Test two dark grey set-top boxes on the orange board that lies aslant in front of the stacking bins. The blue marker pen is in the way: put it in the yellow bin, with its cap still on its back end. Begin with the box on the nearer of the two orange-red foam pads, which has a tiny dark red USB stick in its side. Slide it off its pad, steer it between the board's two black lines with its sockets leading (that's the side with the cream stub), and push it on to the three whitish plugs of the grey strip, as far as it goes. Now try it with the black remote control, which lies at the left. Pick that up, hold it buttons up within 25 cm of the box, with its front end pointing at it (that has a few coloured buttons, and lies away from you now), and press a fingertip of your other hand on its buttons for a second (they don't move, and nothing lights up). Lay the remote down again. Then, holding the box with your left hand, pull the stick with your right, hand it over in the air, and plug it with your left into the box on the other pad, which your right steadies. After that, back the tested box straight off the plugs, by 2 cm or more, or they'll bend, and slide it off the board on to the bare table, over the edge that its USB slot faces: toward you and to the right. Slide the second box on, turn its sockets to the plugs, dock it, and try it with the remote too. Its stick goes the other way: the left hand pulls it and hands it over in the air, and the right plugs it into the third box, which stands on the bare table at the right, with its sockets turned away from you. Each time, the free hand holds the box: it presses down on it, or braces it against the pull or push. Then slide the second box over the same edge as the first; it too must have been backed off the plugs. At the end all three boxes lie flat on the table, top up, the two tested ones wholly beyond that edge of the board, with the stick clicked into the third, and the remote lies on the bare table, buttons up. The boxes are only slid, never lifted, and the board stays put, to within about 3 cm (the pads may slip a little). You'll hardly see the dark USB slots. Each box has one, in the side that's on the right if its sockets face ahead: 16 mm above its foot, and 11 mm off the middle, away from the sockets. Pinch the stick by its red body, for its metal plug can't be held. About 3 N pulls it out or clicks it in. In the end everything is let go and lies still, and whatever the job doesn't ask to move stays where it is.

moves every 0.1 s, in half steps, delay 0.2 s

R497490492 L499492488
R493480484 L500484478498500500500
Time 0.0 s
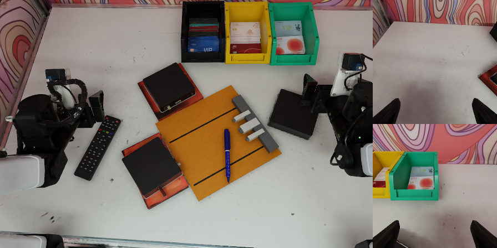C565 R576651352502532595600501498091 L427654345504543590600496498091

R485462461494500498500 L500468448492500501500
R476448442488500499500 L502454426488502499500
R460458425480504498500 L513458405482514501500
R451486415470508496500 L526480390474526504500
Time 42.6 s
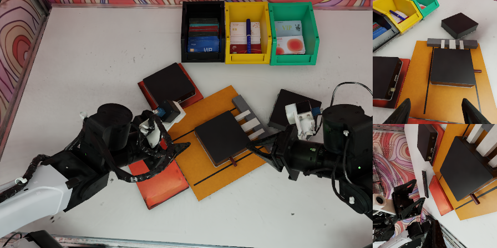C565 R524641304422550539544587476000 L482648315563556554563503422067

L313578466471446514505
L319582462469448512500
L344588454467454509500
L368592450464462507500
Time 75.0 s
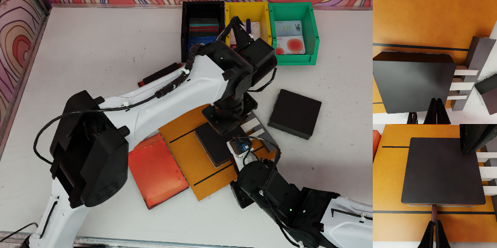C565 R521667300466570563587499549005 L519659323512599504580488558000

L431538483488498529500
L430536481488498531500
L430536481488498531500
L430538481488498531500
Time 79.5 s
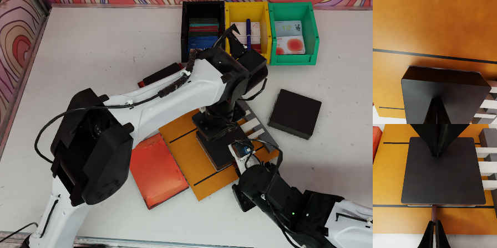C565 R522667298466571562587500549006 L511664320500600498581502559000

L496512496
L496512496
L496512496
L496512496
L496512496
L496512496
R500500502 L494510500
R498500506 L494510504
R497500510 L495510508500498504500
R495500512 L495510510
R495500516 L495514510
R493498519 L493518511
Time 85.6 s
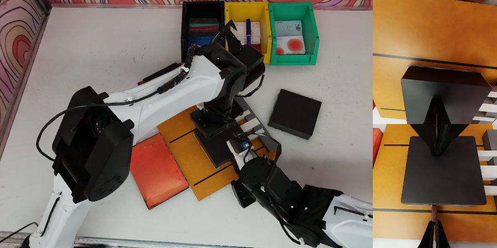C565 R521667300464572560586501550005 L509664321499600497581503559000

R549554458482498475496 L440616507492496531500
R542542467489500481495 L449616490486498529500
R534530475493502486495 L458616473480500526500
R527518482497502490495 L456616473480500526500
R519504489502504496495 L456616475480500528500
R517502489502504496495 L469584488487500519500
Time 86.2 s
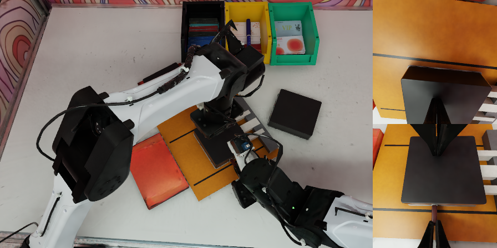C565 R521667300463571560586502551006 L509664321499600497581503559000

R515498491504504498495 L482552501497500510500
R514500493504504496495 L484544505499500510500
R512500495502504496495 L487538511501498508500
R510500497502504496495 L487538513503498510500
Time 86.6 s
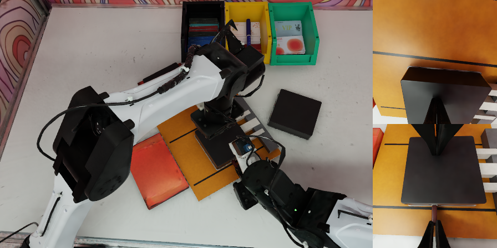C565 R522667299463571560586502551006 L510664320500600495581503559000

R510500497 L487534515503498508500
R510500497 L487534515503498508500
R510500497 L487534513503498508500
R510500497 L487534513503498508500
R510500497 L487534515503498508500
R510500497 L487534515503498508500
R510500497 L487534515503498508500
R510500497 L487534515503498508500
R510500497 L487534515503498508500
R510500497 L487534515503498508500
R510500497 L487534515503498510500
R510500497 L487534515503498510500
R510500499 L487534515505498510500
R510500499 L487534515505498510500
R506500500504506498495 L489526515505498508500
R500500500504506498495 L489518513505498508500
R500500500504506498495 L493504511506498506500
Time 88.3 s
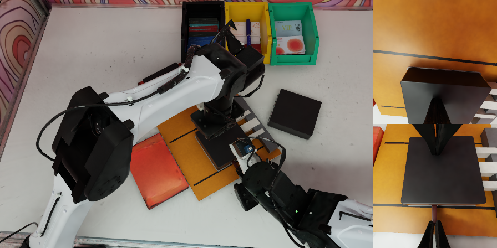C565 R522667299464571561586501550006 L510664320500600495581503559000

R500500502504504500495 L495490510508498505500
R495494510506504502495 L495486512508498503500
R489486519506506506495 L497482512510498503500
R488486523506506506495 L495482512508498503500
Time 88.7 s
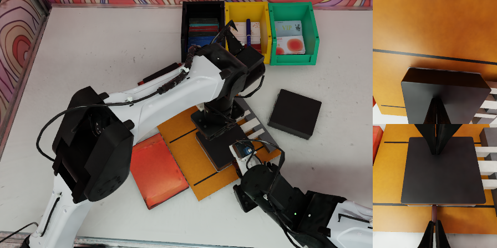C565 R522667298465571561587500550006 L510664320500600494581503559000

R488486527506504506495 L495482514508498503500
R486486529506504506495 L495482514508498503500
R482486529506504506495 L495482516508498503500
R484486529506504506496 L497482516508498501500
R486486527506504506495 L501482518508498501500
R488486525506504506495 L504482520508498499500
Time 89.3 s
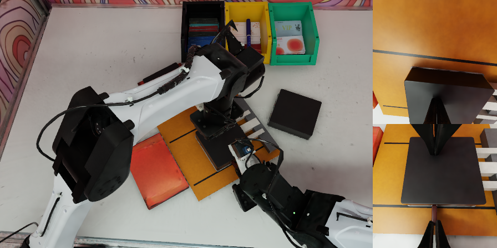C565 R522667299465571561587500550006 L509664320498600494581505559000

R488486525506504506495 L504482520508498499500
R492492521504504502495 L504488520510498497500
R495500514502502500495 L504494520510498497500
R495500514 L504502520510498497500
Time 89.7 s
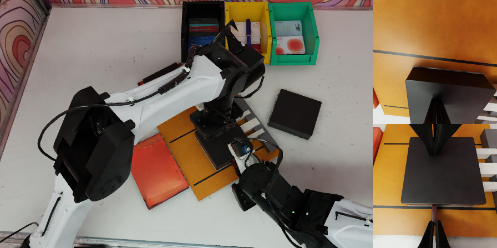C565 R521667299465571561587500550006 L509664320498600494581505559000

R495500514 L504510520510498497500
R495498514 L504514520510498497500
R495498514 L504520520510498497500
R495498514 L504520520508498499500
R495500514 L504518520508498499500
R495498514 L504518520508498499500
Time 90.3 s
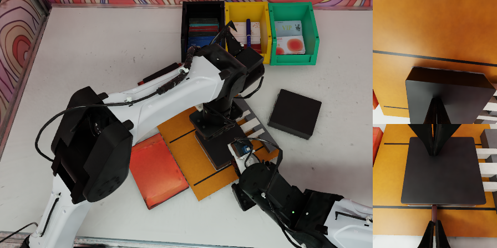C565 R521667299465571561587500550006 L509664320499600495581504559000

R495498514 L504518520508498499500
R495498514 L504518520508498499500
R495498514 L504518520508498499500
R495498514 L503518518506498500500
R495498514 L503518518506498502500
R495498514 L504518520506498502500
R495498514 L504518520508498499500
R495498514 L504518520508498499500
R495498514 L504518520508498499500
R495498514 L504518520508498499500
R517524487493500488495 L462592497496498522500
R539552457482498477495 L418666472483496545500
R552562444478496474495 L416664482485496545500
R565570435476496468495 L417654492489496545500
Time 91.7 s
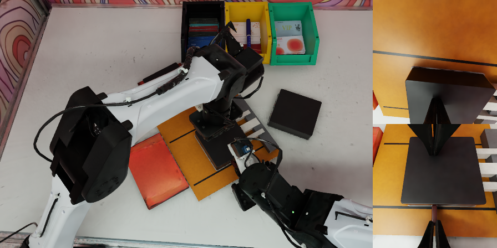C565 R521667299465571562587500550006 L509664320499600496581503559000

R567570433476496468495 L417648492489496545500
R571572428474494468495 L419648492489496545500
R571568430476494468495 L429648469481498542500
R569566431476494468496 L440650446473500538500
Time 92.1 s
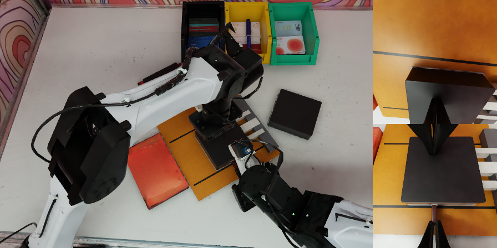C565 R522667298465570562587500549005 L509664320500600496581503559000

R560560443478496472495 L440650448473500538500
R536534467487500485495 L438650451473500538500
R524518478493502490496 L436650453473498538500
R511506487500504498496 L436648453473498538500
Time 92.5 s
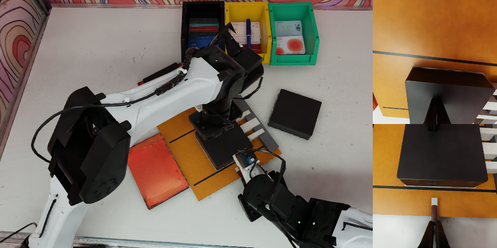C565 R526670293467574559586498551005 L509664320500600496581503559000

R502494500504504504496 L460598471486498525500
R495484508509504507496 L483546491497498512500
R491480513509504509496 L488538497499498510500
R487476515511504511496 L490536501499498508500
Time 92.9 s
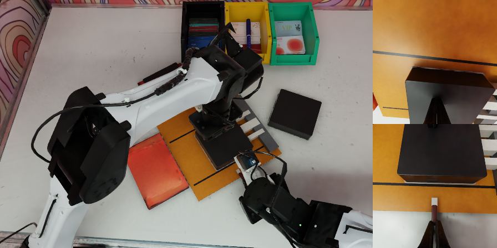C565 R526670292468574559586497550005 L509664320500600496581502559000

R487478515509504511496 L490536499499498508500
R487478515509504511496 L492532501501498508500
R487478515509504511496 L492532501501498508500
R487476515511504511496 L492532501501498508500
R487478515511504511496 L490532501501498508500
R487478515509504509496 L490532501501498508500
R489480513509504507495 L492532501501498508500
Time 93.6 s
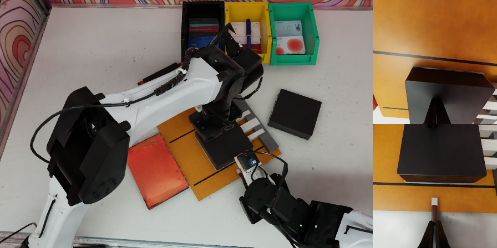C565 R526670293467573560587498550006 L509664320500600496581502559000

R493486509504502506495 L492532501501498508500
R494490506 L492532501501498508500
R494494502 L490532501501498508500
R498498502 L490532501501498508500
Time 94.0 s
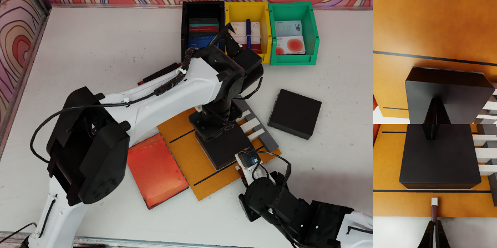C565 R525668294466570562587499549006 L509664320500600496581502559000

R498498500 L490532501501498508500
L490532501501498508500
L492532501501498508500
L492532501501498508500
R498490500497502508495 L484520495502498504500
R498482500493506517495 L477506492506498500500
R494470498484508533495 L465476485513498487500
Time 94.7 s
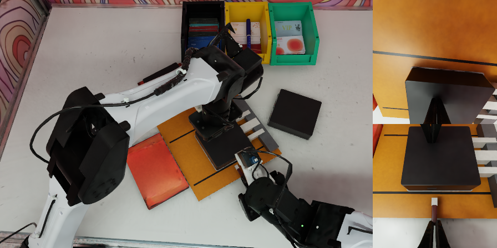C565 R525668294465570563587500548006 L509664320501600497581501559000

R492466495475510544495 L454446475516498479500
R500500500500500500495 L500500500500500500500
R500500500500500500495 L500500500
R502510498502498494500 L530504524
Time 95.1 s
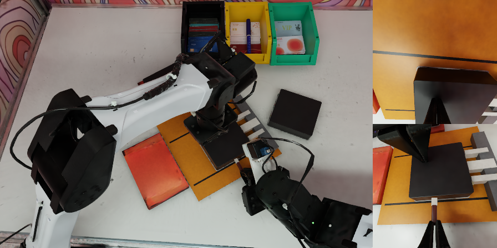C565 R524660296457564564589517543000 L502663314502600498581500559000

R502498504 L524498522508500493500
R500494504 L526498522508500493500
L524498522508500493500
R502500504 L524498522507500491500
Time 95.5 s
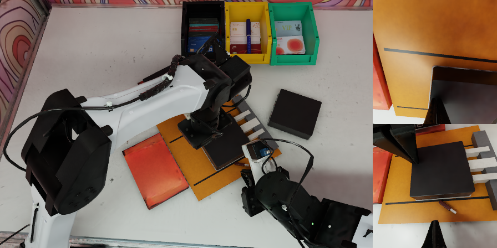C565 R523662295458566563589514544000 L503664315499600495581503559000

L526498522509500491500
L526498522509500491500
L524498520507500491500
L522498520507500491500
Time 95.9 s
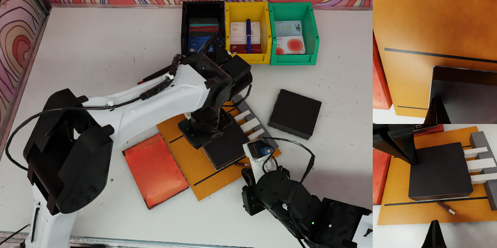C565 R524661296459565564589514543000 L503664315499600495581504559000

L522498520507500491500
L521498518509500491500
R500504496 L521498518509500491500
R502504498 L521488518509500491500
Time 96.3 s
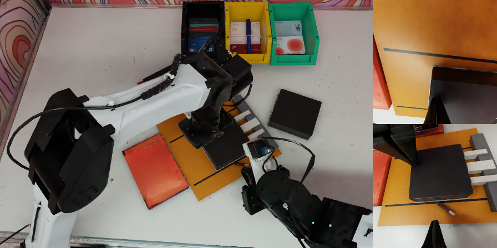C565 R524661296458565564589514544000 L503664315499600495581504559000

R502504498 L520480521507500491500
R502504498 L522466520507500491500
R502504498 L519452519508500493500
R502504498 L513448511506500496500
L504446504
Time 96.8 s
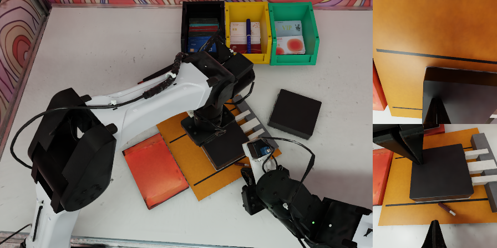C565 R524661296458565563589514544000 L506663318502600497581501559000

R500502498500488498514 L494442496
R498502498500476496506 L491436493
R492500497504450494506 L488424495506510494514
R483498491505424492500 L484414497511522485506
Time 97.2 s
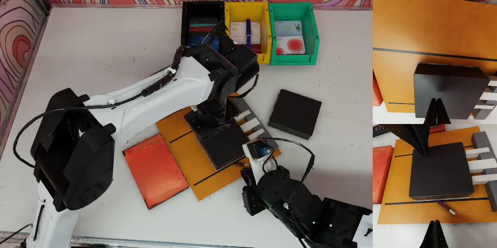C565 R524662296457566562587513547009 L507659319503600498581499559000

R483498493509412489509 L482410505520540472505
R483498493511406489507 L487400517531556458500
R487502493509404487510 L488400525538564447506
R489500493507406485506 L492408527540570443505
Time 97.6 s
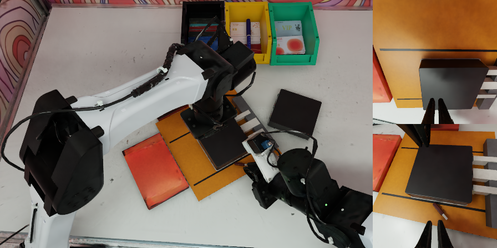C565 R527663299445568549571508570013 L504654317509600499588493546004

R488496495507414487508 L498418520540574441507
R489498493505420490505 L503420518540578439505
R491504485500434494505 L505420514541578437507
R495508480496446496500 L505416512543580435505
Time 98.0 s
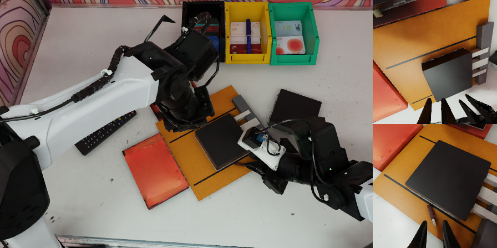C565 R527663303436571530542499591023 L499650320532595504593468516013

R492514473492462499500 L507412512545580432507
R494518472490474501500 L507408512549580432500
R494514474490484501500 L505410514549578434507
R495506480490490503500 L499412510551576436500
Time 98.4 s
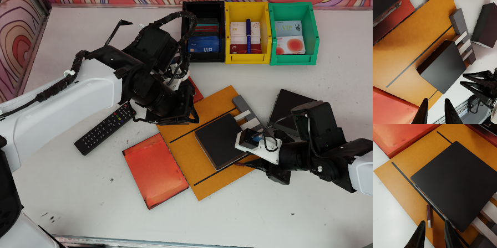C565 R527665303433572518523497597025 L496647322556583499581445482021

R495502484490494503500 L497418508546566442505
R495502484490496503500 L496430506538558449500
R497504484488496503500 L502440500529546460500
R497504484488496503500 L506440498524538466500
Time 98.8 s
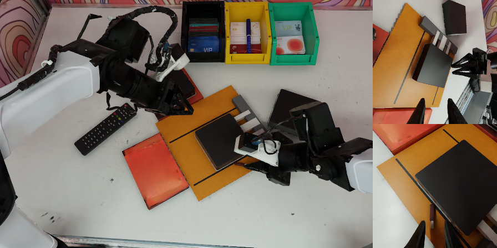C565 R527665303433572517521496598025 L493642325573568492557434452028

R497504486490496501500 L508442493518526473500
R499500490492498501500 L510444493514516479500
R498498496 L508448495511510483500
L506452498509506485500
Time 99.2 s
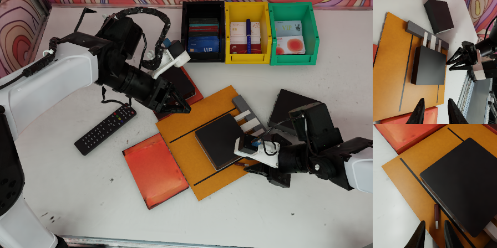C565 R527666301432572513519500598025 L493641325577562486544432441028

L506452498509504487500
L504458500507502489500
L502464500507502491500
L502468502508500493500
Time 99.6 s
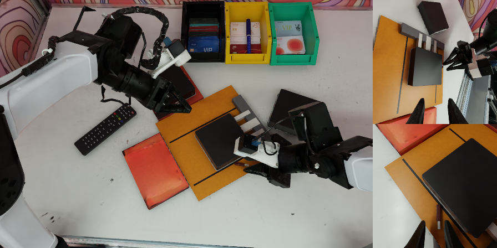C565 R527666301432572512519501598025 L494639325579559484540431439028

L500476502506500496500
L500488500
hold
L500506500
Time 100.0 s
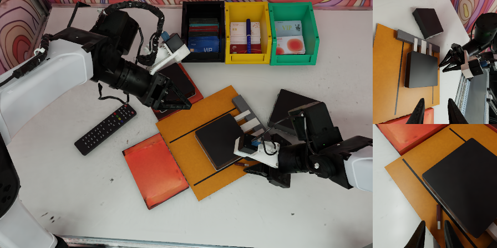C565 R527666301432572512519501598025 L494634325581557486537432437028

L500506500
L500506500
L500506500
L500506500
L500506500
L500506500
L500506500
L500506500
R498506504502500500494 L500506500
R494512504502500500494 L500506500
R492516507502500502493 L498504500
R492518507 L498506500
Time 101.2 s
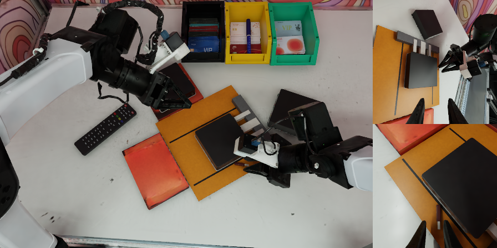C565 R526666301432572512519501598020 L494634325581557486537432437028

R492518503 L498506500
R494520498 L498504500
R496516494 L498504500
R499514490 L500504500
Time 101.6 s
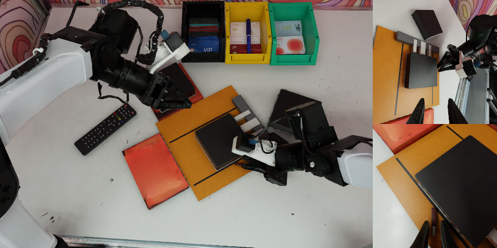C565 R525668303431571513519500598017 L494634325581557486537432437028

R501510490 L500504500
R501508490 L498504500
R501508490 L500504500
R501508490 L500504500
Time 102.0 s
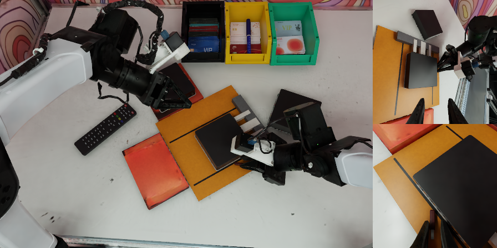C565 R525669303431571513519500598017 L494634325581557486537432437028

R501508490
R501506492
R502502496
hold
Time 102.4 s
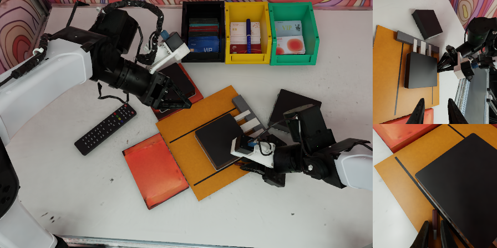C565 R525670302431571513519500598017 L494634325581557486537432437028

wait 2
R498502502
R496504502
R496504502
R498504502
R500504502500500498483
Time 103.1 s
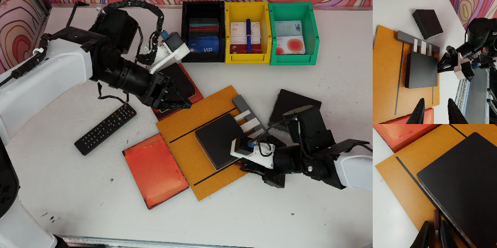C565 R525670302431571513519501598017 L494634325581557486537432437028

R500504502500500498483
R502504502500500498495
R502504502500500498495
R502504502500500498495
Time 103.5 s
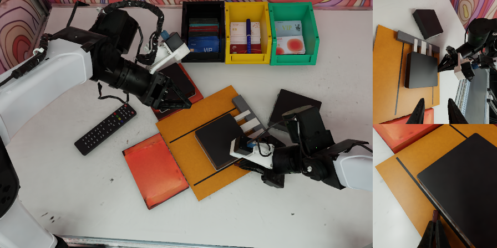C565 R524670302431571513519501598006 L494634325581557486538432437028

R504498502
R506490502
R508482501
R510474499
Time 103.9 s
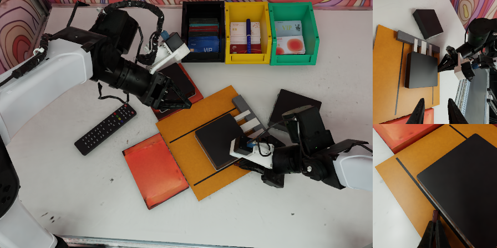C565 R524670302431571513519501598006 L494634325581557486538432437028

R510470499
R508466501
R506470506
R505474508
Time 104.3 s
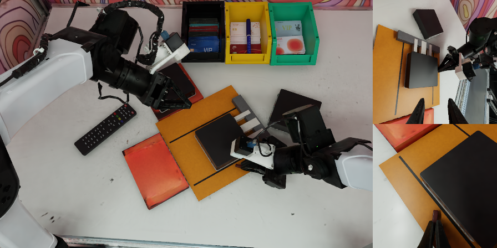C565 R525669301432573511518502598006 L494634325581557486538432437028

R502478506
R501478508506500504495
R501478510506500504495
R501478510506500504495
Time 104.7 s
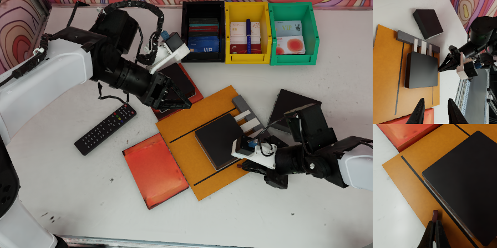C565 R526668300432573510518503598006 L494634325581557486538432437028

R499482510506500504495
R498488506
R498494500
hold
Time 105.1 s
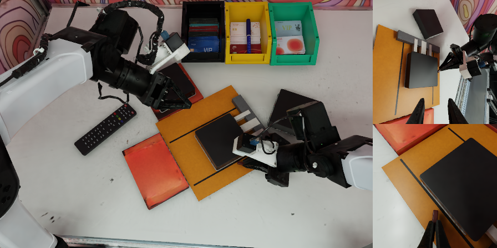C565 R526666302432572513519500598006 L494634325581557486538432437028

hold
hold
hold
R500486500502498502495 L500502498
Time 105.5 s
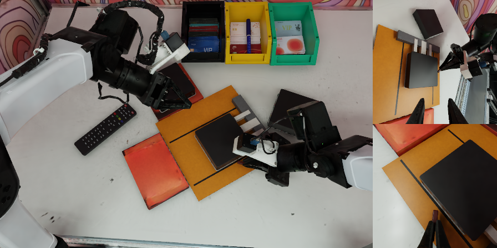C565 R526666302432572513519500598006 L494634325581557486538432437028

R500474500508494503495 L502506496500500502500
R498452502515490507495 L502508494
R494440502521486510495 L502508496502498504500
R483440509527480512495 L502506496
R473446514533476514495 L504502496
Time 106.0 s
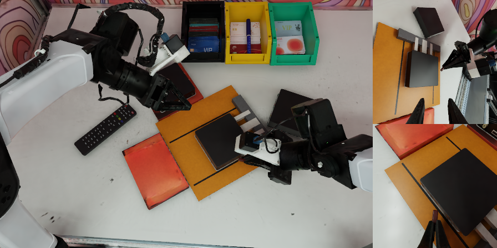C565 R526660303430569516516493598006 L493636325580558486539431438028

R454452534545470517495 L504498496504498502500
R438450553558464522495 L504494498506498502500
R427448564566460525495 L504492498506498502500
R421450564568458525495 L504488498508500501500
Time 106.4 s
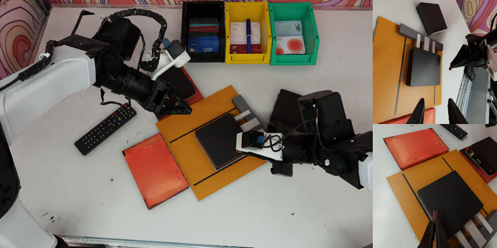C565 R522652307423561520506476597006 L494639324579559486541431440028

R420452560566458525495 L504486498508500501500
R420452556566460527495 L502486496508500501500
R428456550560462526495 L502486496508500501500
R435460541554466522495 L502484496508500499500
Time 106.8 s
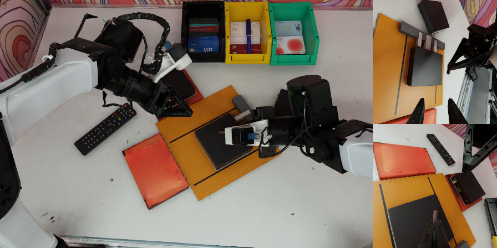C565 R512647317414547520492449586006 L494641323578561486542432440028

R448464530544472519495 L504482496508500499496
R457470521535478515495 L504482496508498499500
R471482508523484510495 L504478498510500499500
R480492502515490507495 L502476500510500497500
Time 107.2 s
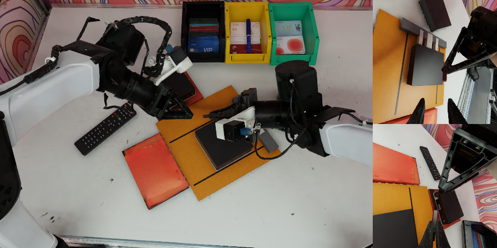C565 R505643323408535517487431571006 L494643322578562486543432440025

R484498497508492503495 L502472502510500497500
R486502497504494504495 L500472502510500497500
R488504497 L500472500510500497500
R488506497 L500476500508500497500
